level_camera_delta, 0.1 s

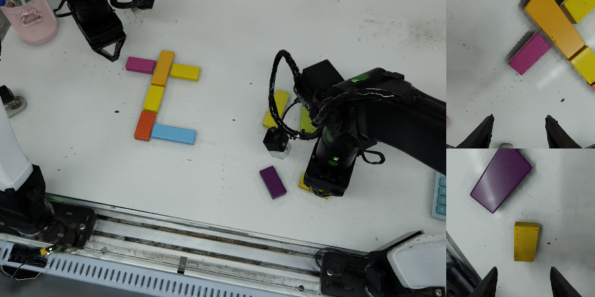R 177 665 262, 4 100 -5, 38 3 93, 54. L -232 629 528, -1 100 0, 54 0 -84, 54. Camera 720, 0 90 43, 100 0 0

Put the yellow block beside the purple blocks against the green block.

R496503502504504502501 L500500500500500500499
